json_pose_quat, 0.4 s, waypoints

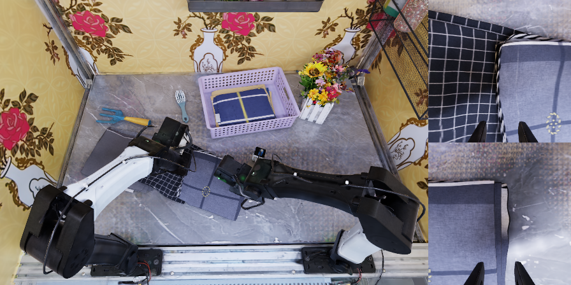R 211 -52 61, 36 -2 -93, -33 -94 -10, 31. L 278 153 83, 30 -19 -93, -32 -94 9, 32. Camera -86 44 839, 51 0 -86, -1 -100 -1
{"right": {"position": [0.211, -0.052, 0.061], "rotation": [0.020, -0.968, 0.174, -0.180], "gripper": 0.031}, "left": {"position": [0.278, 0.153, 0.083], "rotation": [0.070, 0.972, -0.151, 0.166], "gripper": 0.032}}

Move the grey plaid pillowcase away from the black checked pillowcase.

{"right": {"position": [0.211, -0.052, 0.010], "rotation": [0.014, -0.968, 0.173, -0.180], "gripper": 0.032}, "left": {"position": [0.280, 0.152, 0.032], "rotation": [0.073, 0.971, -0.156, 0.167], "gripper": 0.033}}
